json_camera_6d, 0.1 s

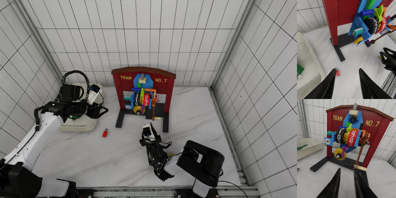R -2 142 812, -17 -79 59, 97 -24 -4, 28. L -235 49 791, 53 5 85, 80 30 -52, 54. Camera 880, 0 -64 -76
{"right": {"position": [-0.002, 0.142, 0.812], "rotation": [-0.173, -0.567, -0.805, 0.970, -0.239, -0.040], "gripper": 0.028}, "left": {"position": [-0.235, 0.049, 0.791], "rotation": [0.281, -0.953, -0.114, 0.801, 0.298, -0.519], "gripper": 0.054}}

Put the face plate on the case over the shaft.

{"right": {"position": [-0.017, 0.145, 0.789], "rotation": [-0.214, -0.482, -0.850, 0.927, -0.374, -0.021], "gripper": 0.029}, "left": {"position": [-0.279, 0.041, 0.810], "rotation": [0.193, -0.981, 0.030, 0.874, 0.158, -0.459], "gripper": 0.054}}
